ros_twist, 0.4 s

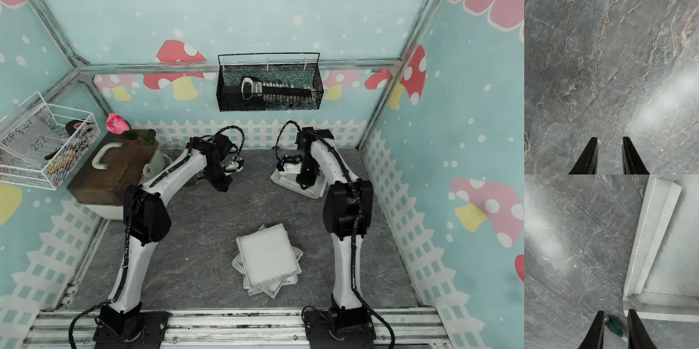R 445 -245 105, 1 0 -100, 94 -35 1, 21. L 448 75 86, 12 -8 -99, -74 -67 -3, 20. Camera -53 -79 796, 62 0 -78, 0 -100 0

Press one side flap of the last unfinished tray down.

right_twist: {linear: {x: 0.026, y: -0.007, z: -0.035}, angular: {x: 0.00, y: -0.01, z: -0.12}}
right_gripper: {position: 0.020}
left_twist: {linear: {x: 0.020, y: 0.013, z: -0.009}, angular: {x: -0.01, y: -0.01, z: 0.06}}
left_gripper: {position: 0.020}
